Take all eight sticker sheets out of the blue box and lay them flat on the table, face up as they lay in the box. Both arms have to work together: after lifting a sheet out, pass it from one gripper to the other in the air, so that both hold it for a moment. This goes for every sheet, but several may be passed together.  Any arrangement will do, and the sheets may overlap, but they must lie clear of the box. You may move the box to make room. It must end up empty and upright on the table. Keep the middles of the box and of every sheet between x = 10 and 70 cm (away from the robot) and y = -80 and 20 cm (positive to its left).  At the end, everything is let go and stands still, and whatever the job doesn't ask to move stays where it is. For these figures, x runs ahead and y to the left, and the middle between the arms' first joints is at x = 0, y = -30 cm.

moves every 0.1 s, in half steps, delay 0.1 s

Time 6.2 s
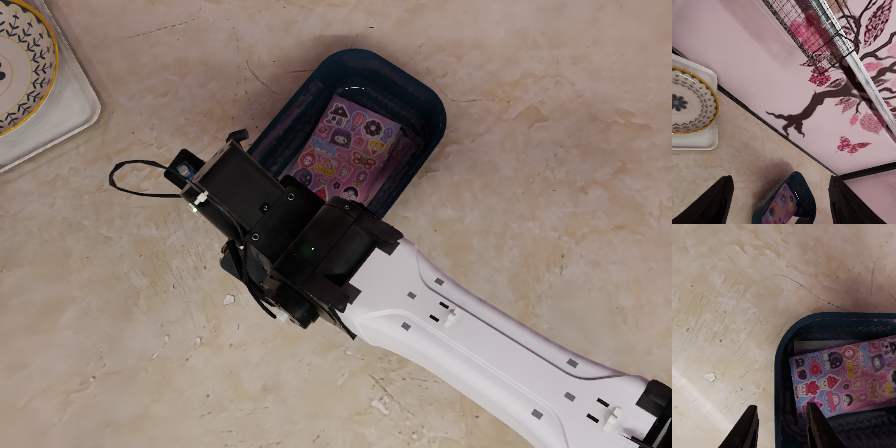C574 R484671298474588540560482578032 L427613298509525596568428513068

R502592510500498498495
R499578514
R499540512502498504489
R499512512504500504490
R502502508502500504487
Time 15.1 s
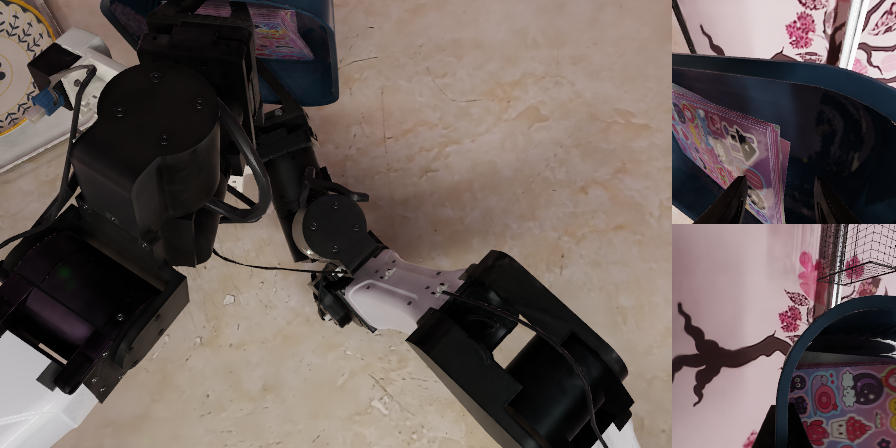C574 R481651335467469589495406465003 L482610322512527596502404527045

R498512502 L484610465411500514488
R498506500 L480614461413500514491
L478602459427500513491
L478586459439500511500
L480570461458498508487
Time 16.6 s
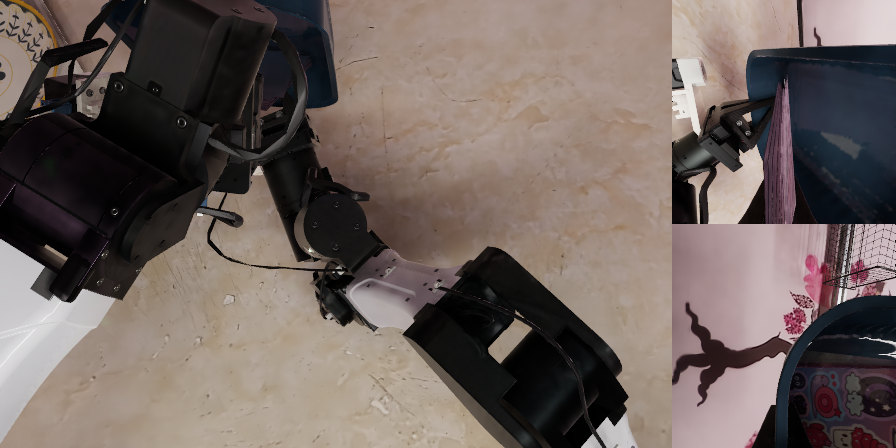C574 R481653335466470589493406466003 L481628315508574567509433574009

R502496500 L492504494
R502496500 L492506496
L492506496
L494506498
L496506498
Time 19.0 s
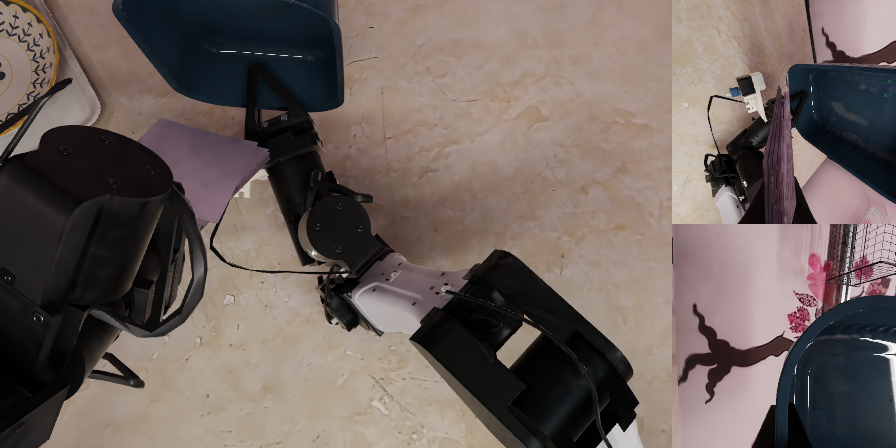C574 R483654334465476590495404472003 L470619286512574567527433569009

R537568488420494500497 L478452461565568529500
R535586486412492498497 L491454486565570529500
R537604482404492496497 L500452496567574529500
R533614473400490494497 L506448498569578529500
R530618461398488491497 L510446496571580529500
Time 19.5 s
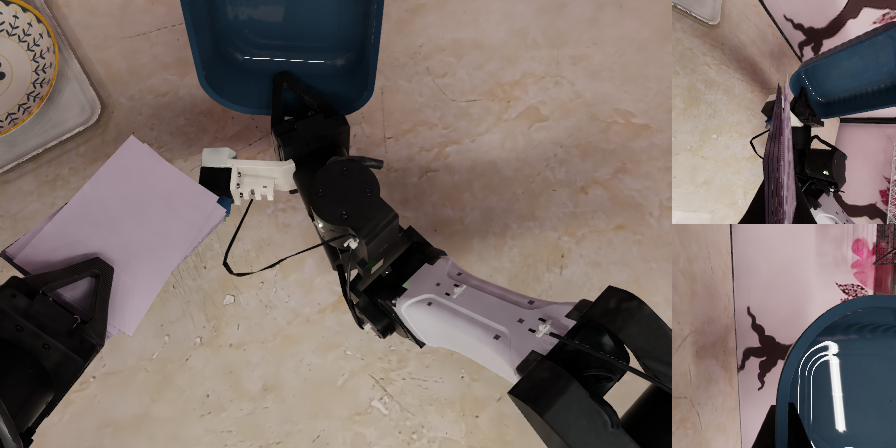C574 R489656332462512592501401513003 L459621274528559575560428535009

R522614451396488491497 L512444493573582529500
R516600447396488493497 L515442487575586531500
R513582441398488495497 L515444483575588531500
R515570433400488498497 L515446479577590533500
R517568425400488498497 L519460475577592533500
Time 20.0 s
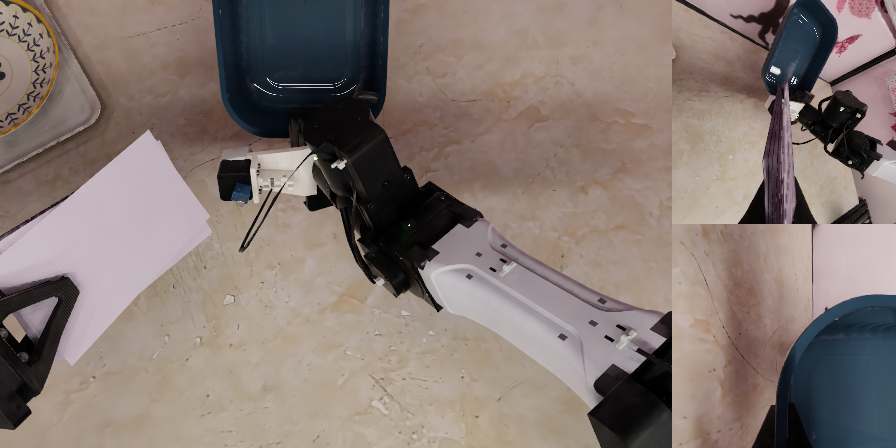C574 R492669327457557570499422563003 L453622272549546573576436489009

R518570419398488495497 L521474471577592535500
R520586417398486493497 L527514475577592535500
R522608415398486491497 L529546479575590535500
R528624415410488488497 L533592489571584533500
R530618419424490489497 L532608499569578531500
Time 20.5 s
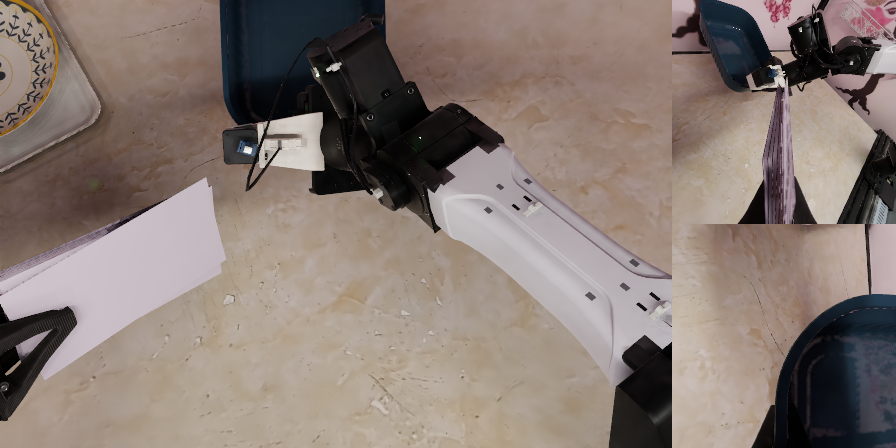C574 R492671322451579537497457590003 L453630268573538556568459439009

R523590431444492490497 L532610505569568527500
R512562448462494494497 L527596513571560523500
R508542464474494497497 L523560517567548517500
R507536470478496497497 L519534519559538513500
R509536472480496495497 L515498519552526506500
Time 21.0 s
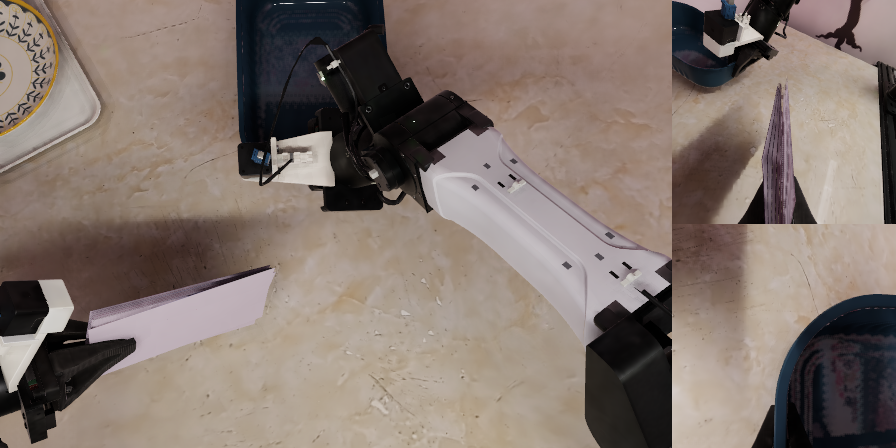C574 R494680316452586519495476597003 L456657268584541536547479414009

R509536474480496495497 L513482515540520502500
R511538474480496495497 L514476511530514497500
R511536474480496495497 L514476509524512495500
R511536474482496495497 L514476509520510495500
R509526478486498495497 L514478507518510495500
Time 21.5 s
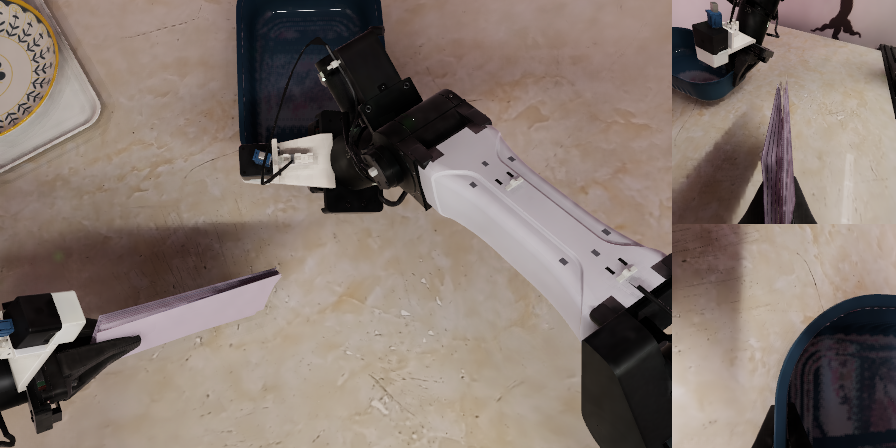C574 R495682315452587515494480598003 L456658269585539536542491410009

R505512486492498496497 L510482504514508497500
R502502494 L506486504510506496500
L504492504506502498500
L502496502
hold
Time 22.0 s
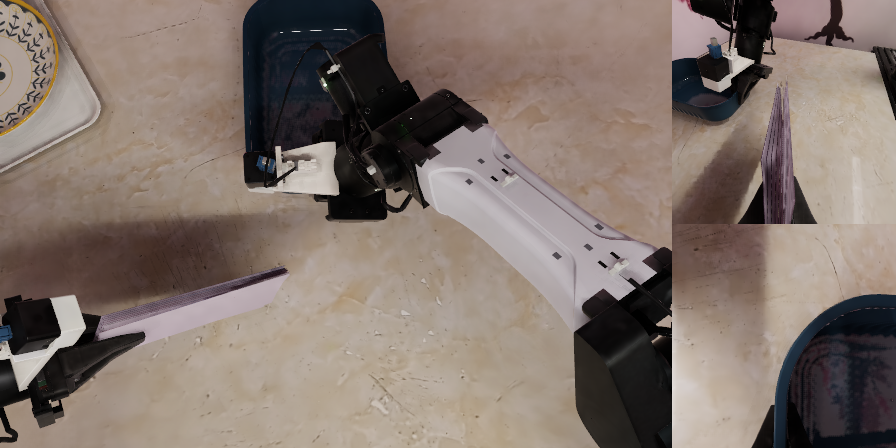C574 R496684313454588510494485599003 L458656270587534535538498408009

hold
hold
hold
R498500500502500500514
R498500500502500500513
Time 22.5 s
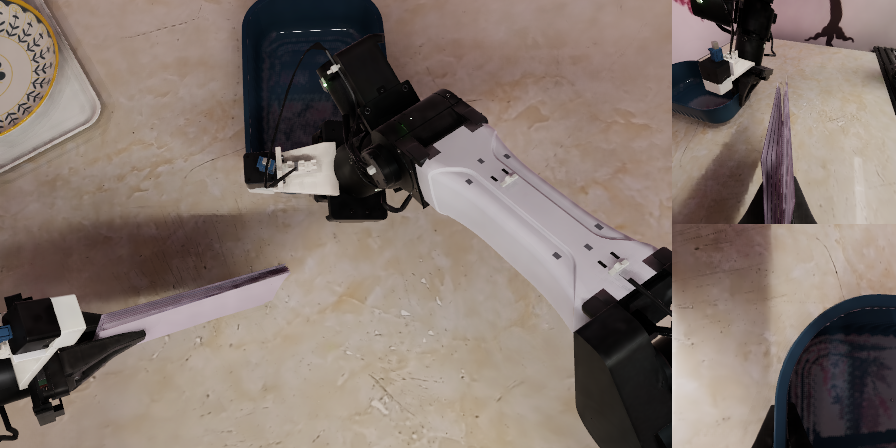C574 R496684313454588510493485599004 L458656270587534535538498407009

R498500500502500500526
R502500498500500500516
R506482496498500500512
R508462492
R515414487498500500508
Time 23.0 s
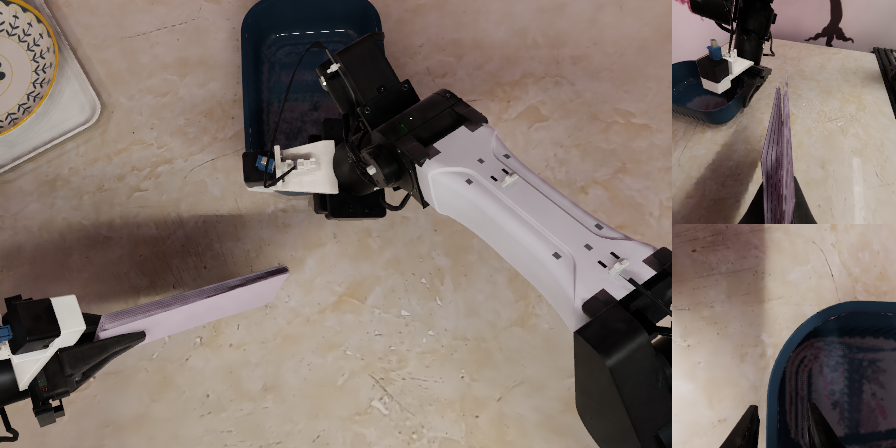C574 R495684313453588511493483598033 L458656270587534535538498408009

R521372483498500500506
R520340463496496502512
R518322447494492504509
R504348404484480505515
R492384368472468505511
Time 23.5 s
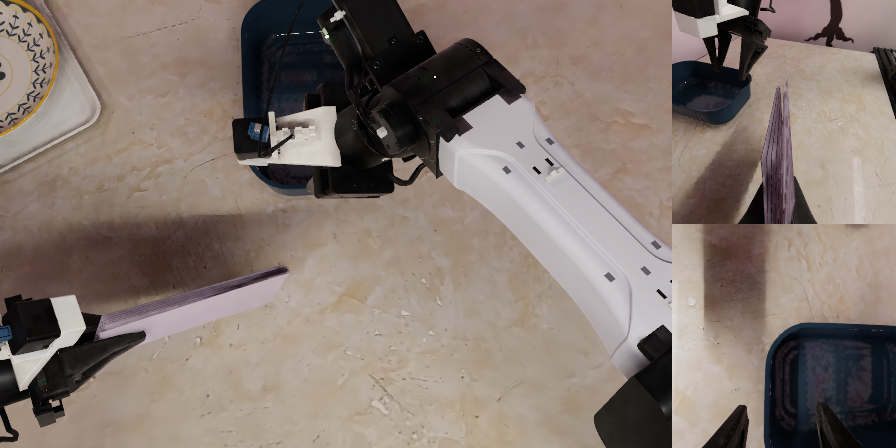C574 R495661312451587512491481598050 L458656270587534535538498408009

R481420341462460502515
R468432324458454504510
R471444347464460504510
R483460377468468503505
R488496419476480499500
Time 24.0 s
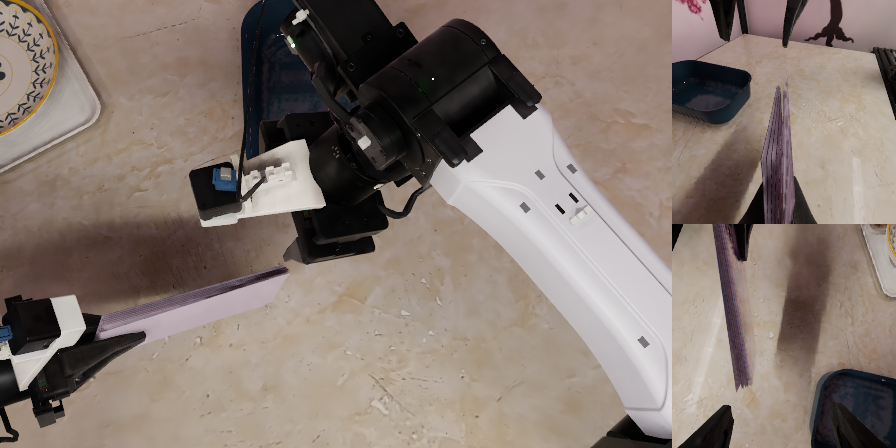C574 R489644290447584488469494595070 L458656269587534535538497408009

R482524447482490497500
R470560459486494497495
R458582460488498497495
R450584464492500500488
R443568471496502504491
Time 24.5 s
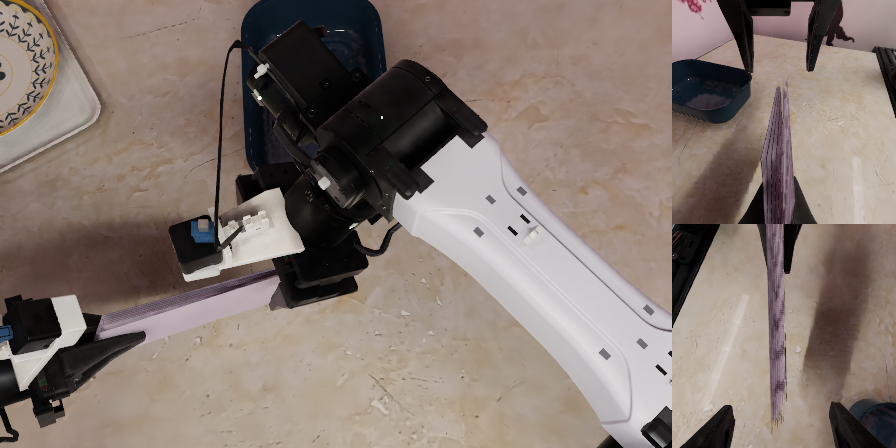C574 R485652281450584477462503592065 L458656270587535535538497408009

R449550482500504506483
R457544486500504504487
R474532491498504502475
R486522493496504500481
R496520494494504496476
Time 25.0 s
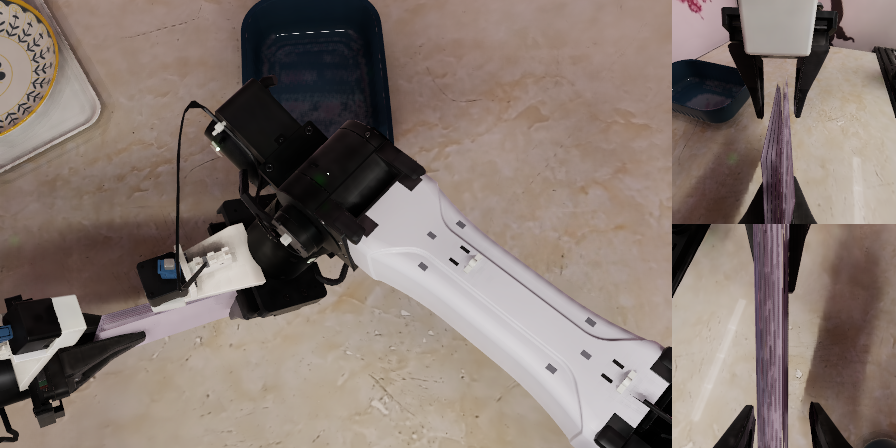C574 R476660278447582479461499592033 L458656270587535535538497408009

R502520490492504494485
R502520490492504494492
R502518494494504496500
R502518494494502496500
R502516494 L502496498
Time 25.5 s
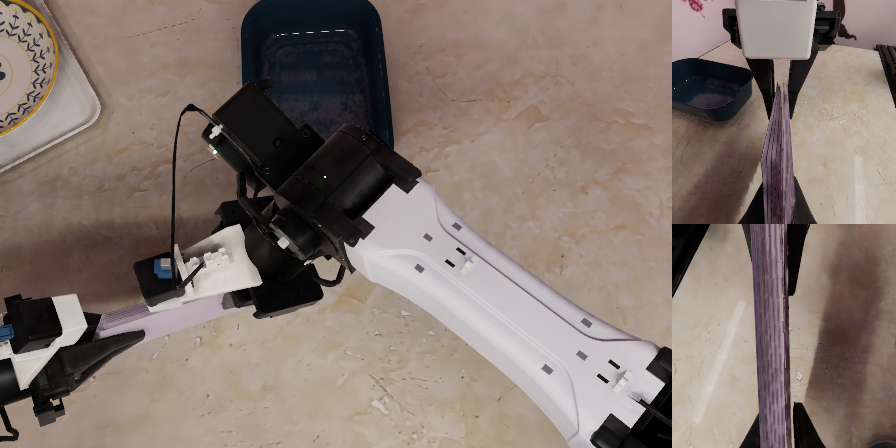C574 R476661278448582478463501593014 L457656270586536536539498408009

R502510496498500498492 L502496500
R502506496498500498492 L502496500
L502494500
L502494500
L502494500
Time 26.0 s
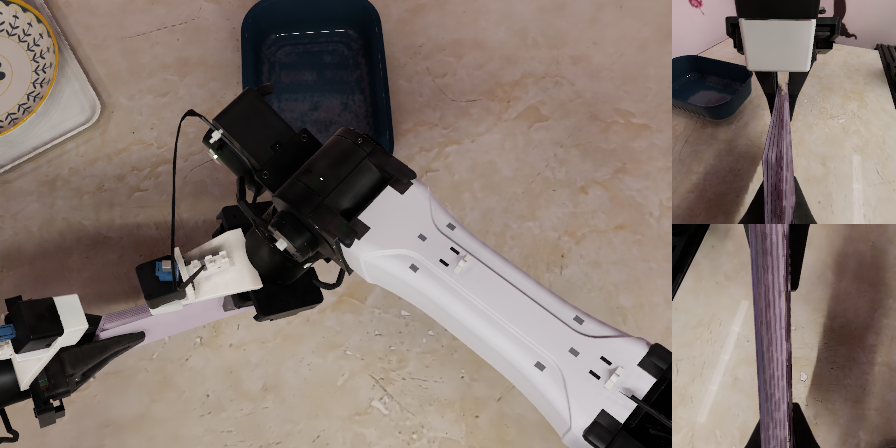C574 R476662277448582477463503593009 L457657270586536536539497408009

L502494500
L502494500
L502494500
L502494500
L502494500
L502494500
L502494500
L502494500
L502494500
L502494500
L502494500502502498521
L502494500502502498521
L490496498502500502532
R498494498 L474502501500496510520
R512490503504498504500 L454500492498494510519
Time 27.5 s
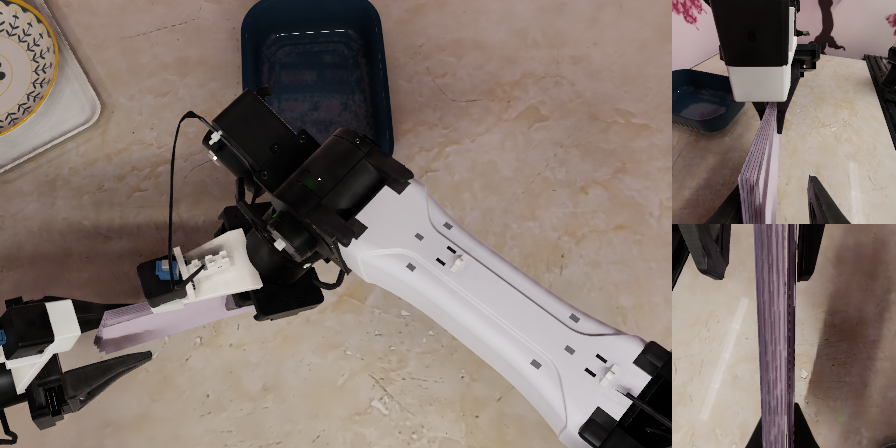C574 R476664278450584478464503593009 L458653268590530533535498406042

R526492509506500502500 L439500483494494510509
R569492521516504501500 L445508476490496510508
R603478533528508503500 L459514468488500509500
R638462542550516504500 L481520467486502509500
R648452547570522505500 L491524472486502509500
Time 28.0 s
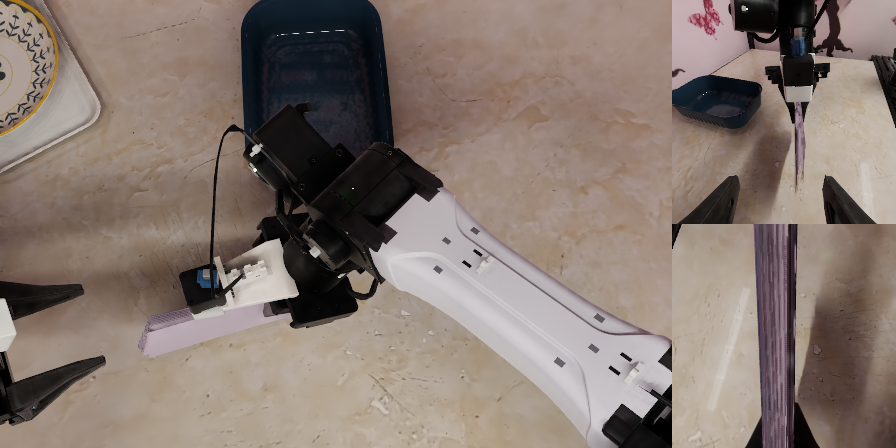C574 R488670278454587481468504595009 L449649269588528537538502408059

R648458541580522504500 L497524478486502509500
R644466546584524502500 L497524484488500509500
R642474558584524500500 L495524488486498509500
R647476567586526498500 L492524490486498509500
R647478577586526496500 L492524492488498509500
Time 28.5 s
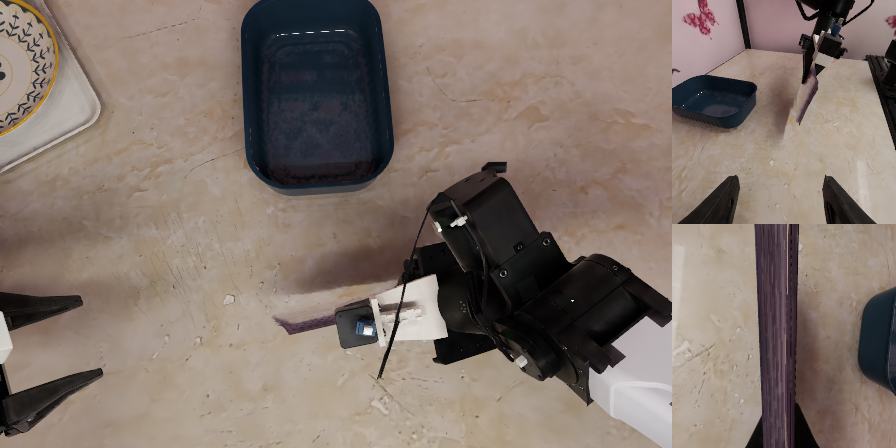C574 R521669280457587523483468593009 L449649267589528536537501407059

R644478583586526496500 L494522494489498512500
R638478598584524494500 L496518496492500510500
R633478606584522492500 L496512498496500508500
R629476614584520492500 L498508498
R627470616587518490500
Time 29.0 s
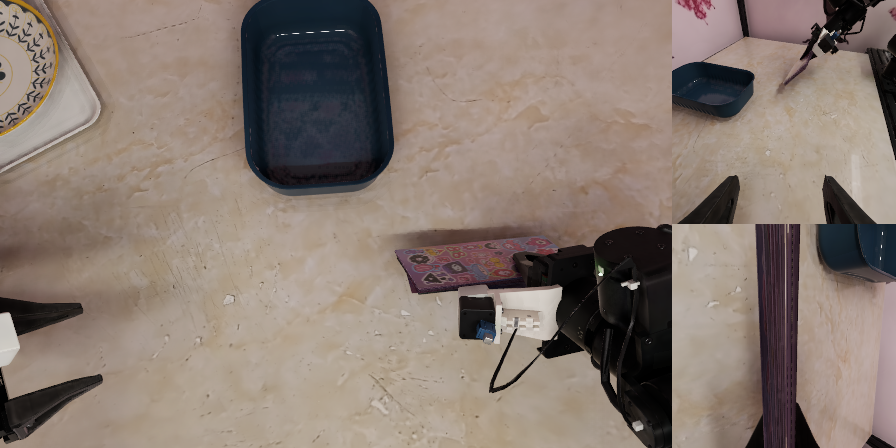C574 R553676290471573562499435576009 L448651266587534535537498407059

R600488599572512491500
R570500581560504493500
R530492555544496496500
R508490534530494495500
R501496512516494497500
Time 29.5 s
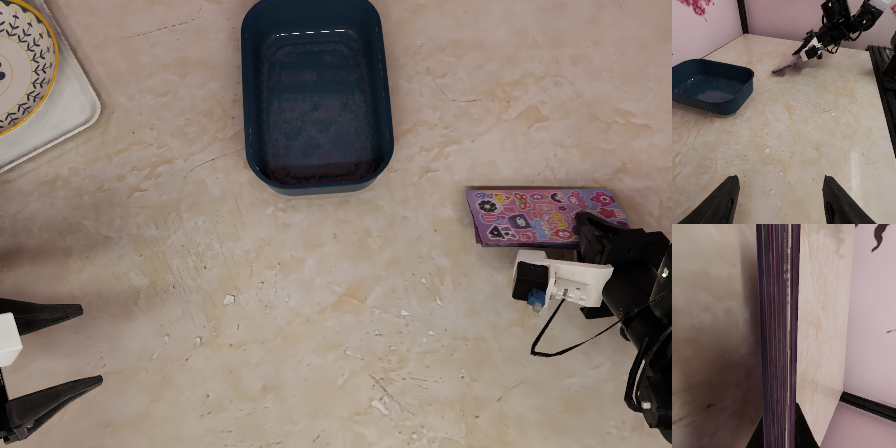C574 R570685303482555582503417556009 L448652266587535534537498407059

R500502506508496496500
R500502502506496498500
hold
R502500496
R502500494
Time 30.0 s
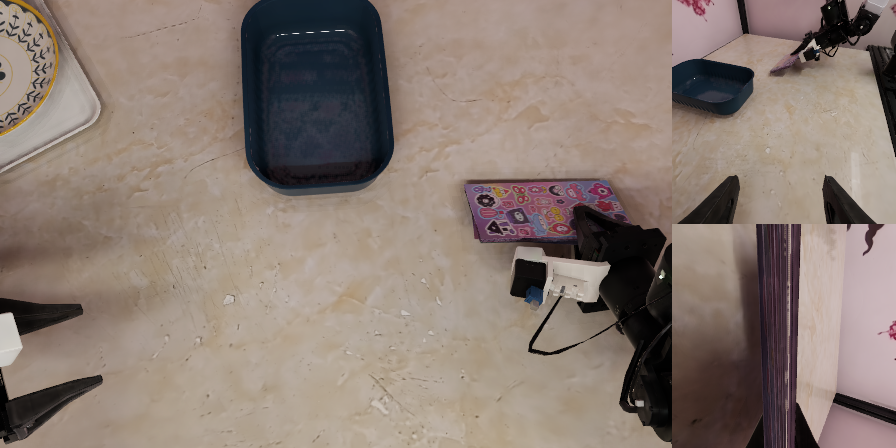C574 R570685305481551584502415553009 L448652266587535535537498407059

R502500494
R502500496
hold
hold
R500496502498500498517
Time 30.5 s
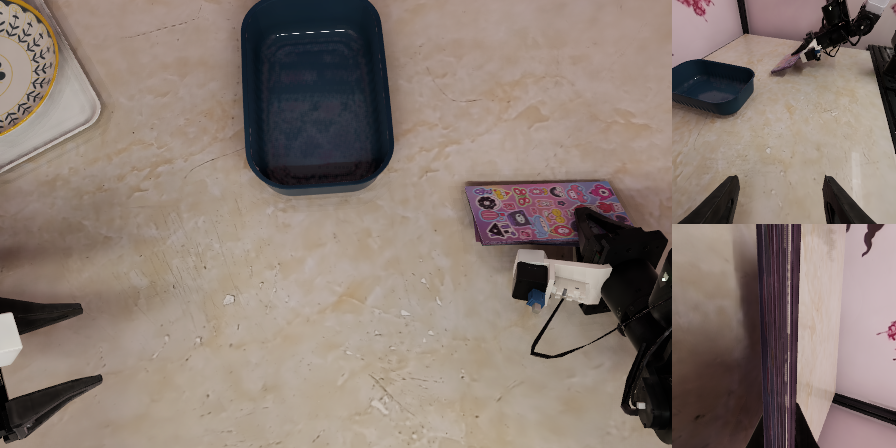C574 R570685305481551584502415552009 L448652266587535535537499407059

R500494506496500498517
R499490512482500499528
R499478520474502501517
R499472526464502502519
R499488512450502502511
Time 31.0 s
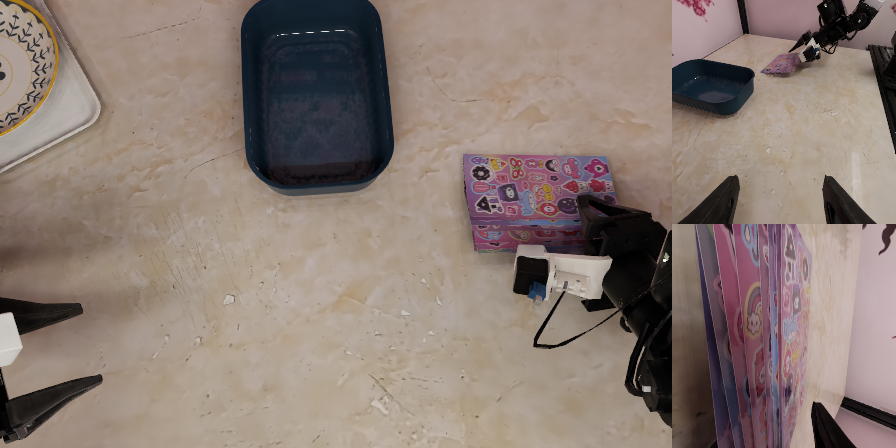C574 R571685306481559579500420560043 L448652266587535535537499407059

R498512490440500501510
R497522474436500503505
R496528456440500503505
R497530442444500504500
R497524424456502502500
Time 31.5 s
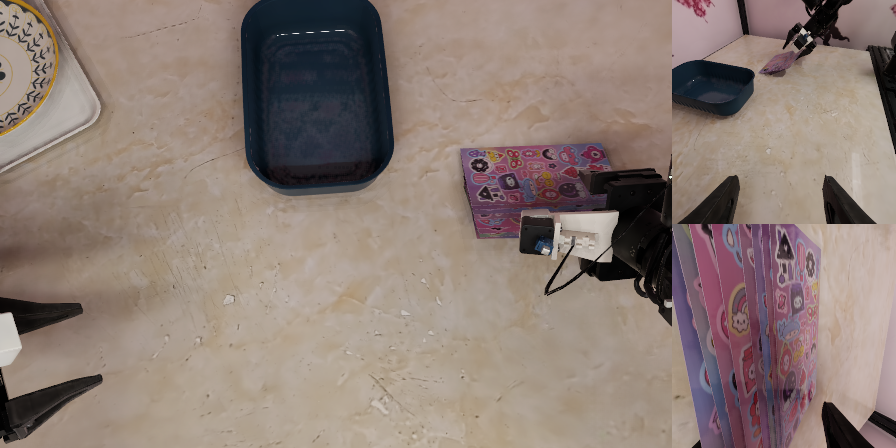C574 R571684308481579559500440580057 L448652266587535535537499407059

R496512416468502503500
R496488414482502503500
R496466414492502502500
R495430432498500502506
R494406446502500502506
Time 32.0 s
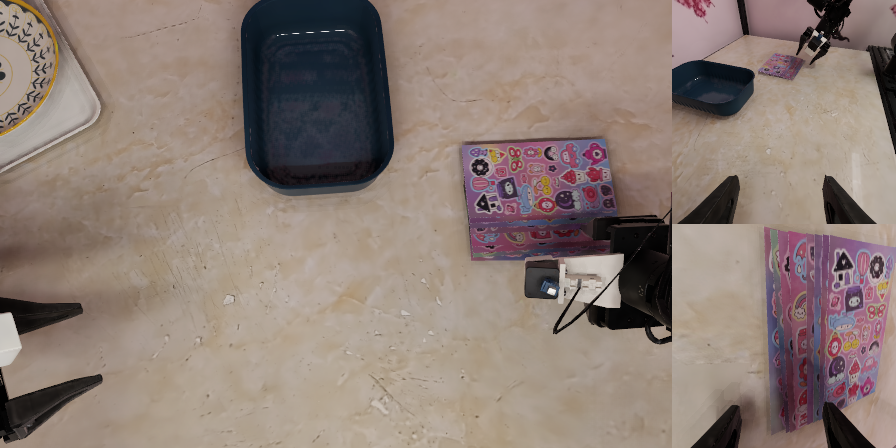C574 R571684292481587545501454589058 L448652266587535535537499407059

R496402462
R495404474502500502500
R495436484
R497466486
R496486490
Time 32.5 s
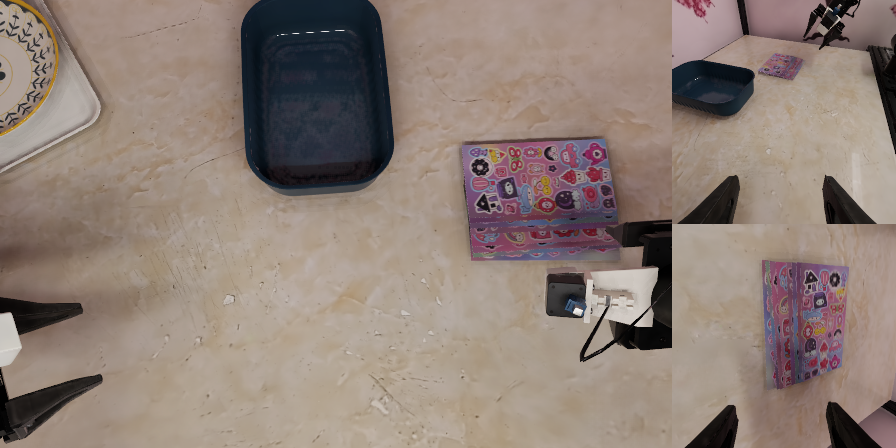C574 R571669287481586548501451587062 L448652266587534535537499407059

R496486496
R496482502
R496480504
R496480506
R496482506
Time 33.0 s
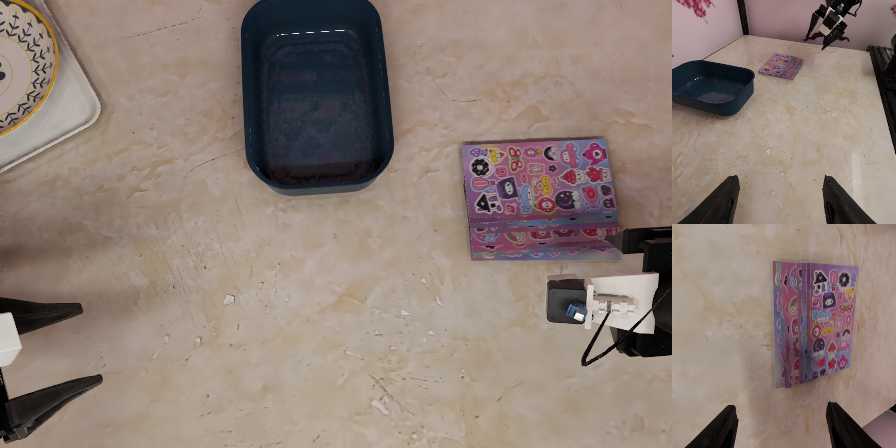C574 R571669285481587546501453588062 L448652266587534535537499407059

R496490504
R498496502
hold
hold
hold
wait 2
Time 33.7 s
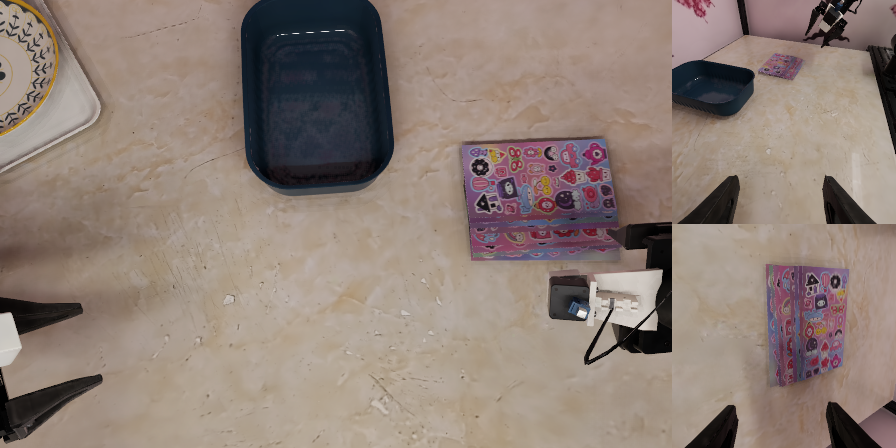C574 R571667286480586547501452588062 L448652266587534535537499407059

hold
hold
hold
hold
hold
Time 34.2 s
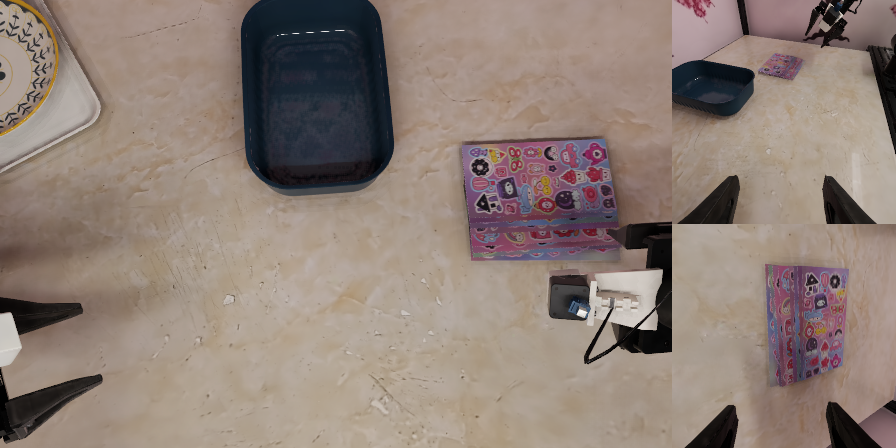C574 R571667286480586547501452588062 L448652266587534535537499407059

hold
hold
hold
hold
hold
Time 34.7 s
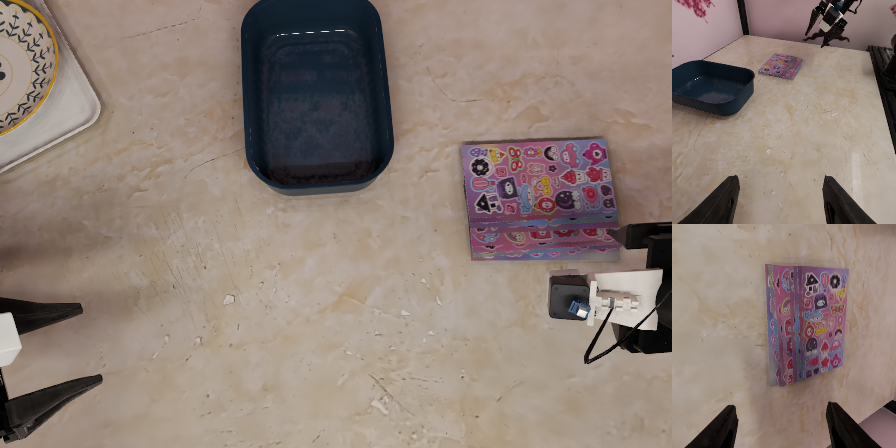C574 R571667286480586547501452588062 L448652266587534535537499407059

done
